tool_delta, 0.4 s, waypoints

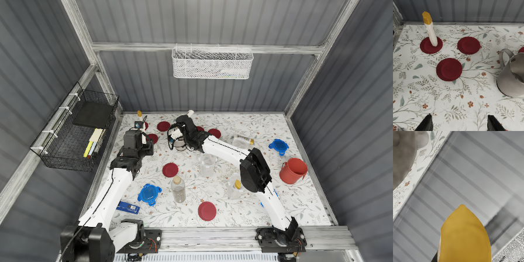R -53 695 635, -16 36 92, -60 -78 19, 25. L -230 678 484, -3 57 82, 100 0 4, 51. Camera 893, 1 78 63, 100 -1 0

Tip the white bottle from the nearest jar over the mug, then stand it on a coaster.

R499500500500500501489 L491506497497497503501
